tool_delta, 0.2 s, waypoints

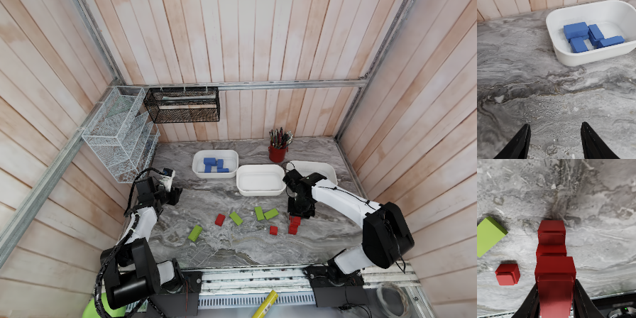R 230 813 346, 1 100 -2, 98 -1 -21, 31. L -302 770 459, 20 63 75, 97 0 -26, 51. Camera 897, -2 78 63, 100 2 0

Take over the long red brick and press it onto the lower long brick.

R498497501501501499469 L500500500500500500501
